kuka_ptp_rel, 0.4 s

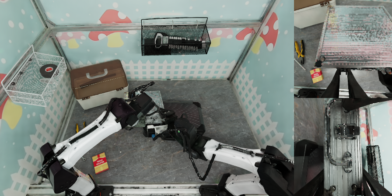R joints 50 77 37 24 16 -75, 303 -18 204, 81 53 -25, 30 -1 95, 65. L joints -49 87 89 -73 -23 -47, 265 105 231, 49 4 -87, 6 -100 -1, 14. Camera -126 41 883, 62 0 -78, 0 -100 -1

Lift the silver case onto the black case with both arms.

R: PTP_REL {A1 -11.57, A2 -10.74, A3 -6.22, A4 -4.02, A5 -11.08, A6 -2.08}
R: GRIP(23.7)
L: PTP_REL {A1 -5.78, A2 11.72, A3 12.57, A4 -3.14, A5 -1.63, A6 -5.38}
L: GRIP(0.0)
